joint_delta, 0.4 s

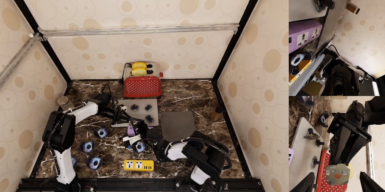R joints 52 92 24 59 11 -89, 287 -3 146, 76 64 -13, 10 9 99, 75. L joints -22 117 79 -39 77 -42, 315 19 142, -29 -93 -22, 42 -33 85, 15. Camera -110 -72 903, 61 0 -79, -4 -100 -3

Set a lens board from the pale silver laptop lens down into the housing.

R492511506517495498499 L500493500498500500485
